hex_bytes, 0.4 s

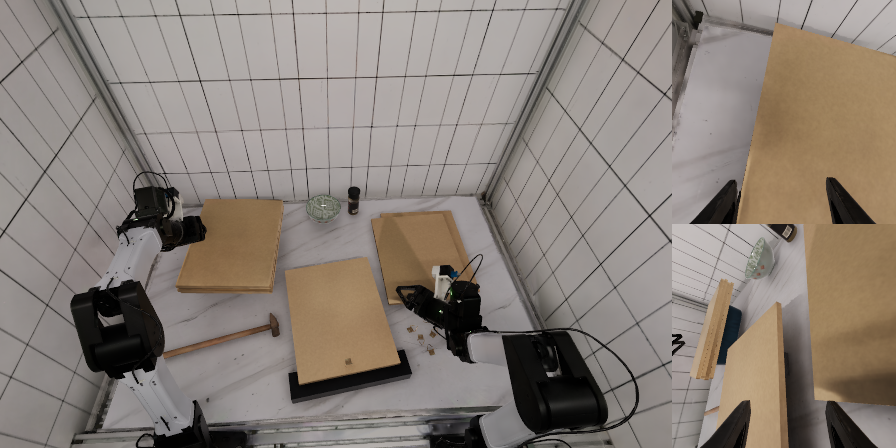R 185 828 460, -60 41 69, 61 79 6, 57. L -395 745 602, 5 78 62, 97 -18 15, 60. Camera 919, 0 76 65, 100 0 0

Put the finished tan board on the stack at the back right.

77E7D78698917C38956468477CB8187FD7B77E25A3
